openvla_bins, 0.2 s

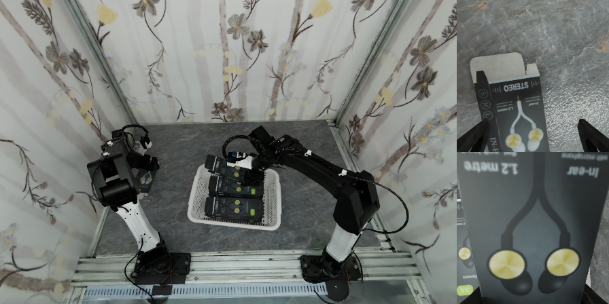R 66 95 839, -45 49 75, 17 -78 61, 70. L -376 67 1005, 21 33 92, 96 8 -26, 94. Camera 883, -2 -61 -79

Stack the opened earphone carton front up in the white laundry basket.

130 131 132 124 140 116 161 119 133 130 115 119 130 255
